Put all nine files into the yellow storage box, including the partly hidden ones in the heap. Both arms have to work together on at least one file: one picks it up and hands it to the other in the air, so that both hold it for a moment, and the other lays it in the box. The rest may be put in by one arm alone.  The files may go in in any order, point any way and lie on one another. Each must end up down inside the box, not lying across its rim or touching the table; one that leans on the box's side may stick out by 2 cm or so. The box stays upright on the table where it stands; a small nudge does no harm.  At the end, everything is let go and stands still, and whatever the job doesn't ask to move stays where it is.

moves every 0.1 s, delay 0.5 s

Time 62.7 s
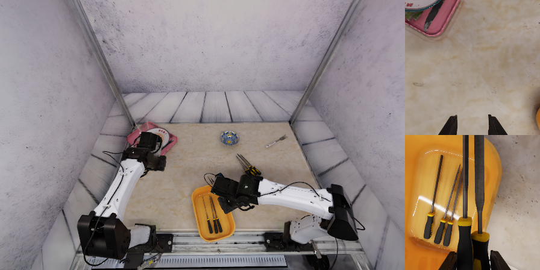C549 R528695314487598517588503547029 L449678353504590543599501489028

R486534491503505498490
R490537497503505499490
R494538502503504499490
R495534504503503500490
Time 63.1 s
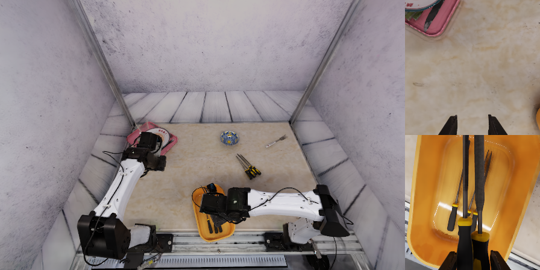C549 R519696303488598517589503546029 L449678353504590543599501489028

R495529506503502500490
R496526506503501500490
R497521506503501499490
R499519506503501499490
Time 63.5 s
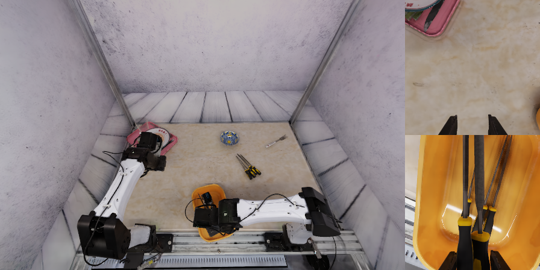C549 R515704297490598517590502543029 L449678353504590543599501489028

R499518506503501498490
R500519506503500498490
R501519506503500497490
R502520505503500497490
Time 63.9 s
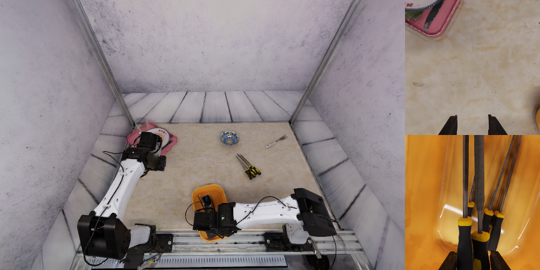C549 R514711297489598517591503542029 L449678353504590543599501489028

R502517506503500497490
R502514506503500497490
R502512506503500497490
R503510506503500497490
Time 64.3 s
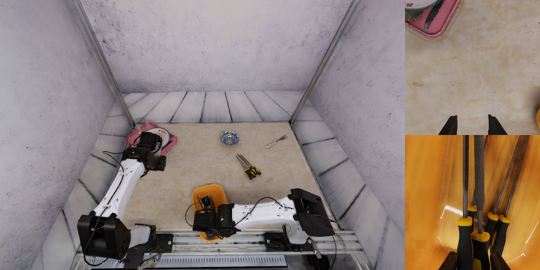C549 R513714297488598517591504542029 L449678353504590543599501489028

R504511505503500497490
R504511505503500496490
R504509505502500497490
R502505504
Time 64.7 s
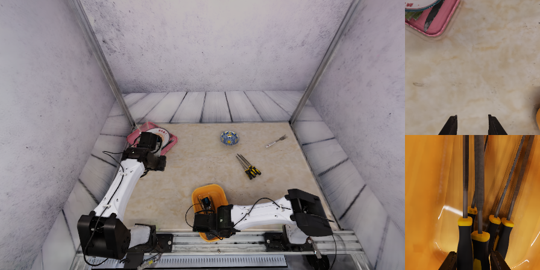C549 R513716297488598517591504542029 L449678353504590543599501489028

R501501502
hold
hold
hold
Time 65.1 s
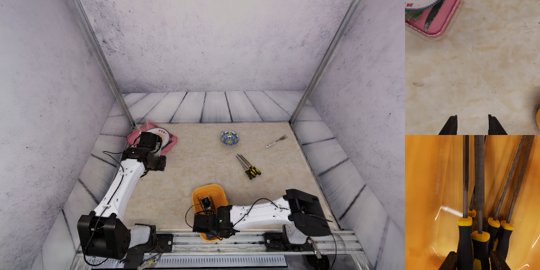C549 R514718298489598518591502542029 L449678353504590543599501489028

hold
R500499500500500500515
R500499500500500500515
R500499500500500500513
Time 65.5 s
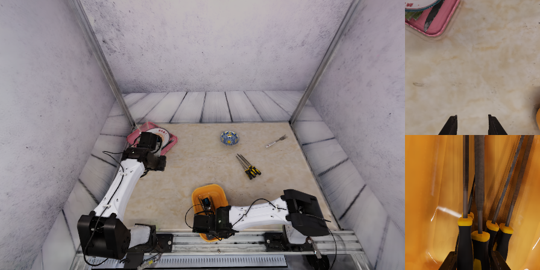C549 R514719298490598519591501542029 L449678353504590543599501489028

hold
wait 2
R500484500
R500469500
R499447500
